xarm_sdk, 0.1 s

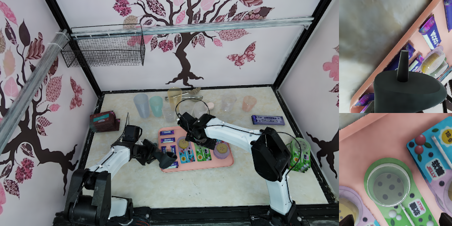R 326 -32 73, 33 -15 -93, -39 -92 1, 89. L 261 187 66, 27 -56 -78, 69 -45 57, 33. Camera -120 76 886, 60 5 -79, 2 -100 -5
right.set_servo_cartesian([326.3, -31.7, 73.1, 179.1, -21.4, -22.7])
right.set_gripper_position(839)
left.set_servo_cartesian([260.7, 187.5, 65.6, 144.0, 15.1, 45.8])
left.set_gripper_position(310)

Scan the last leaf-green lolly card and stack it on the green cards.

right.set_servo_cartesian([344.8, -28.7, 48.0, 179.1, -21.3, -23.5])
right.set_gripper_position(849)
left.set_servo_cartesian([260.6, 187.3, 65.8, 144.0, 15.1, 45.8])
left.set_gripper_position(0)
